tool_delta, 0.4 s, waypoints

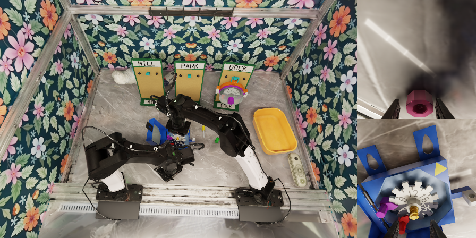R -3 911 457, 1 100 -2, 94 -2 -33, 35. L -40 975 276, -1 100 -1, 77 1 64, 38. Camera 990, 0 86 51, 100 0 0

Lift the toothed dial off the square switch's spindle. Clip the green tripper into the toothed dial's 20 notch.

R500501501500500500499 L499501433499501501501
